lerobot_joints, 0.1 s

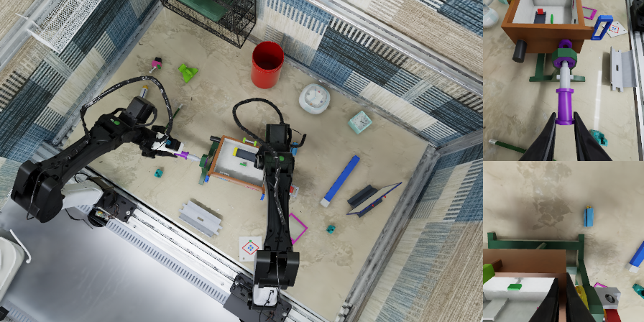R joints 29 114 101 -65 3 14, 383 -106 129, 20 6 -98, 25 -97 -1, 9. L joints -4 76 46 -42 42 66, 249 175 114, 16 -67 -72, -97 -23 0, 24. Camera 163 -126 1189, 16 9 -98, 53 -85 0
{"right_j1.pos": 28.5, "right_j2.pos": 113.8, "right_j3.pos": 100.9, "right_j4.pos": -64.6, "right_j5.pos": 3.0, "right_j6.pos": 13.7, "right_grip.pos": 10, "left_j1.pos": -4.3, "left_j2.pos": 76.4, "left_j3.pos": 45.6, "left_j4.pos": -42.4, "left_j5.pos": 41.5, "left_j6.pos": 66.2, "left_grip.pos": 27}

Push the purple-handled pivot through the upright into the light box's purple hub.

{"right_j1.pos": 28.5, "right_j2.pos": 113.8, "right_j3.pos": 100.9, "right_j4.pos": -64.6, "right_j5.pos": 3.0, "right_j6.pos": 13.7, "right_grip.pos": 0, "left_j1.pos": -5.4, "left_j2.pos": 76.4, "left_j3.pos": 45.3, "left_j4.pos": -40.4, "left_j5.pos": 41.2, "left_j6.pos": 64.4, "left_grip.pos": 1}
